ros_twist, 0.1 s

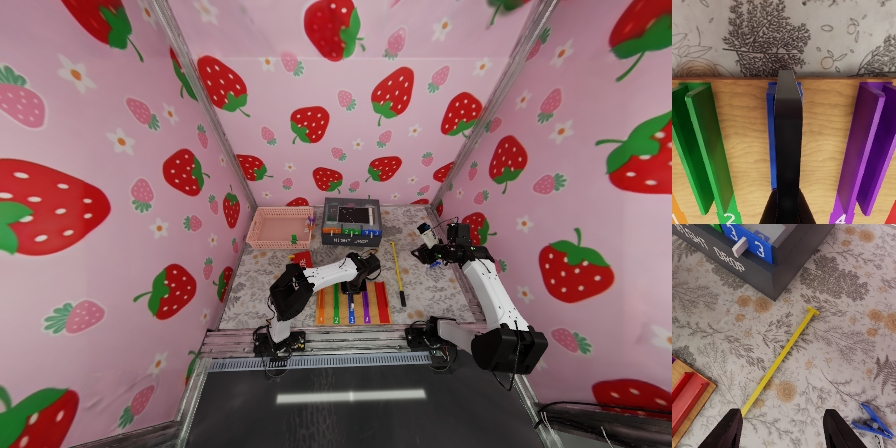R 291 -275 206, 55 33 -77, 50 -86 0, 55. L 174 8 66, 0 1 -100, -2 -100 -1, 9. Camera -119 87 893, 63 -2 -77, -3 -100 0

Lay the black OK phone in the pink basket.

right_twist: {linear: {x: 0.000, y: 0.000, z: 0.000}, angular: {x: 0.00, y: 0.00, z: 0.00}}
right_gripper: {position: 0.056}
left_twist: {linear: {x: -0.004, y: 0.000, z: 0.090}, angular: {x: 0.00, y: 0.00, z: 0.00}}
left_gripper: {position: 0.000}
